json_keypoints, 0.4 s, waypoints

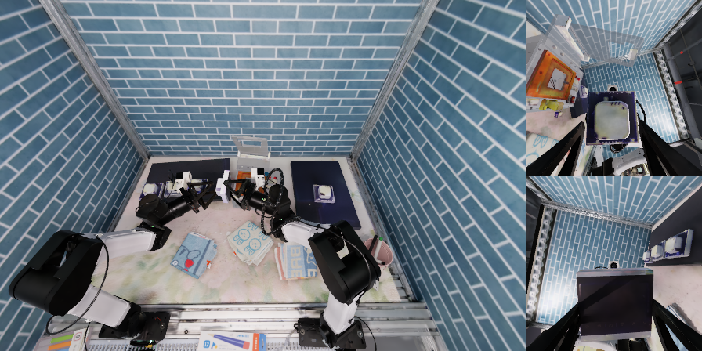R 375 33 240, 37 93 7, 22 -1 -97, 87. L 371 93 240, 55 -83 12, -22 0 98, 72. Camera -30 -91 800, 64 1 -77, 3 -100 1
{"right": {"points": [330.3, -78.1, 230.8, 362.7, 33.6, 291.9, 386.5, 32.5, 187.6]}, "left": {"points": [305.3, 192.2, 225.4, 361.1, 93.1, 285.2, 381.3, 93.0, 195.4]}}

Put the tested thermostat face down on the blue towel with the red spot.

{"right": {"points": [330.3, -78.1, 230.8, 367.1, 33.4, 272.3, 381.9, 32.7, 207.3]}, "left": {"points": [306.4, 170.3, 225.7, 364.2, 72.1, 283.8, 383.6, 72.2, 197.5]}}
